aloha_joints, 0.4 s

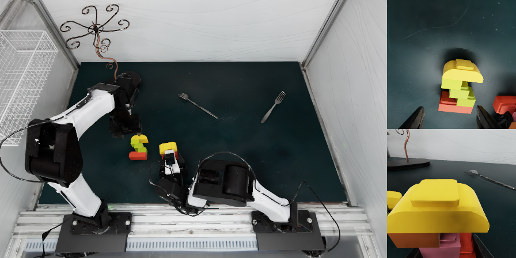R joints 78 134 52 59 68 19, 243 76 37, 98 14 -14, 15 -99 2, 46. L joints -14 102 75 -63 0 -23, 308 231 91, -1 -1 -100, 16 -99 0, 61. Camera -115 -15 861, 50 1 -87, -1 -100 -1
[-0.236, 1.775, 1.302, -1.101, 0.002, -0.396, 0.65, 1.355, 2.336, 0.911, 1.036, 1.185, 0.338, 0.50]

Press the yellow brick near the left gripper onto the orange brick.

[-0.235, 1.773, 1.302, -1.101, 0.002, -0.396, 0.65, 1.354, 2.186, 0.901, 0.854, 1.178, 0.375, 0.44]
